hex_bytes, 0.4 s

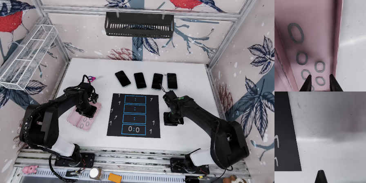R 209 806 310, 0 100 -1, 100 0 -3, 0. L -272 833 372, -1 100 0, 94 1 -34, 27. Camera 872, 2 83 55, 100 -2 0

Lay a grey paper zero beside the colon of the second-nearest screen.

800800800800800800FFF80A7FF8BD800800800B73
